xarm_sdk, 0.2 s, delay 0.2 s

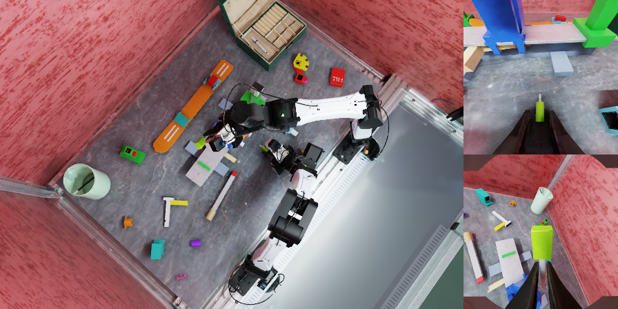R 376 88 277, 57 64 -52, 81 -31 50, 10. L 226 -54 17, 85 1 -53, 1 -100 0, 27. Camera 149 255 1323, 13 -16 -98, -77 -64 0
right.set_servo_cartesian([376.4, 87.6, 276.8, 136.2, -44.0, 102.6])
right.set_gripper_position(91)
left.set_servo_cartesian([226.1, -53.8, 16.8, -179.7, -58.3, 0.2])
left.set_gripper_position(253)

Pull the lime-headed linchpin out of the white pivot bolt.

right.set_servo_cartesian([374.7, 88.8, 274.6, 136.9, -44.0, 102.4])
right.set_gripper_position(0)
left.set_servo_cartesian([225.3, -52.7, 19.9, -179.9, -58.2, 0.7])
left.set_gripper_position(267)
